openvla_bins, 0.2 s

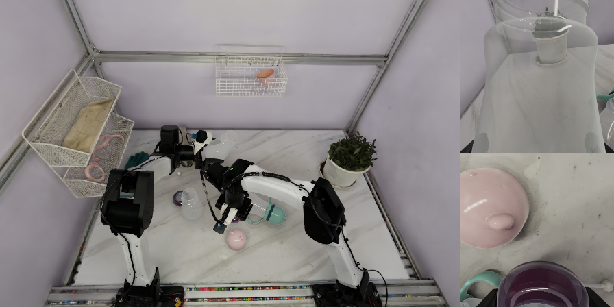R 11 214 869, -3 64 76, -89 -36 27, 67. L -42 -7 882, 97 -3 25, 16 86 -49, 78. Camera 870, 2 -65 -76

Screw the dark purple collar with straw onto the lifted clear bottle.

134 122 114 128 128 128 73 149 128 135 131 137 134 102
